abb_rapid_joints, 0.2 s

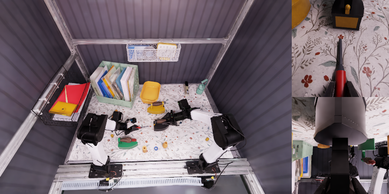R joints 15 97 51 -21 -56 117, 287 -83 100, 0 86 -50, -100 0 0, 28. L joints -9 106 36 6 54 60, 281 117 13, 12 -85 -52, -99 -14 0, 15. Camera -118 57 883, 63 -2 -78, -4 -100 0
T_ROB_R: MoveAbsJ [15.2,96.7,51.5,-21.0,-56.1,117.1], vmax, fine, tool0;
T_ROB_R: g_MoveTo 27.8;
T_ROB_L: MoveAbsJ [-8.9,106.0,36.1,5.9,54.0,60.2], vmax, fine, tool0;
T_ROB_L: g_MoveTo 14.7;

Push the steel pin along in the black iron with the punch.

T_ROB_R: g_MoveTo 19.3;
T_ROB_L: MoveAbsJ [-8.9,106.1,36.1,5.5,53.6,60.1], vmax, fine, tool0;
T_ROB_L: g_MoveTo 0.0;
